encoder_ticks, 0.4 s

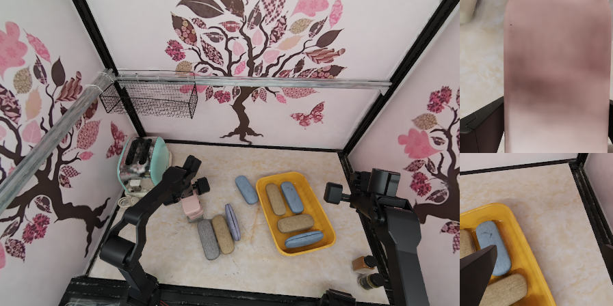R joints -9 67 75 -53 0 1, 315 -356 279, 70 -12 -71, -17 -99 -1, 86. L joints -17 101 79 -55 -10 -40, 364 227 102, 25 11 -96, 41 -91 0, 65. Camera -43 18 885, 64 4 -77, 6 -100 0
1943,2806,2897,1445,2051,2056,86,1857,3198,2947,1417,1930,1592,65

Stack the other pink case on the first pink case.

1943,2806,2897,1445,2051,2056,86,1856,3200,2938,1427,1928,1589,50
